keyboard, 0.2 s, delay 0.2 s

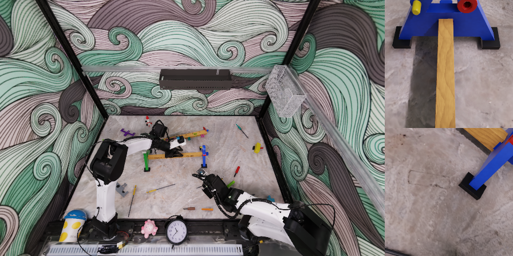R 87 827 357, -24 66 71, 75 -34 57, 35. L -59 824 519, 77 64 4, 6 -1 -100, 36. Camera 896, 1 76 65, 100 -1 0

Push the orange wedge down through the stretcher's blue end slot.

R> d3 s16 k4 q5 l3 x5
